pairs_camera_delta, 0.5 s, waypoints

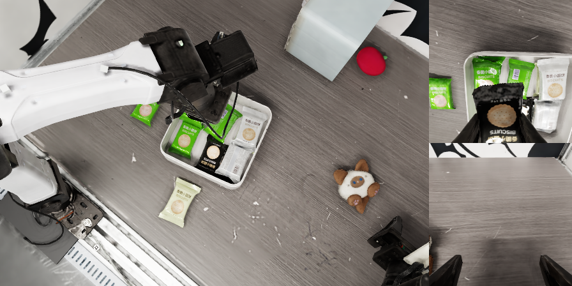R 390 183 687, 58 -51 63, 75 63 -18, 85. L -21 -76 689, 8 6 99, 92 39 -10, 38. Camera 763, 0 -24 -97

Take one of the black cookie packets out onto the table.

R: position x=+0 y=+0 z=+0 | L: position x=+52 y=-117 z=+40 rotation rx=-0.1 ry=+0.2 rz=+2.0 grip=-3
